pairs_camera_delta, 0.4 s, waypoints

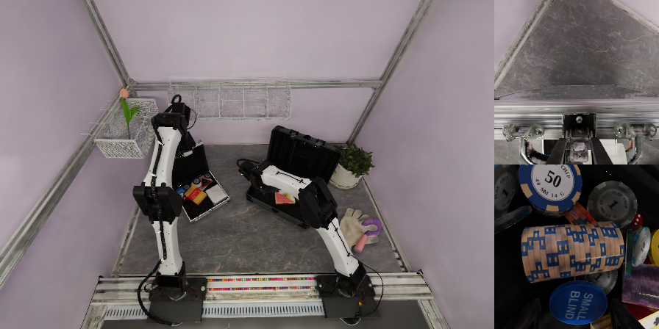R 114 108 977, 38 22 90, 92 -11 -36, 59. L -275 -55 849, -24 31 92, 82 -44 36, 23. Camera 879, 0 -63 -78

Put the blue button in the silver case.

R: position x=+3 y=+0 z=+3 rotation rx=+0.0 ry=+0.1 rz=+0.3 grip=+1 | L: position x=+0 y=+0 z=+0 rotation rx=-0.1 ry=+0.0 rz=+0.0 grip=-15
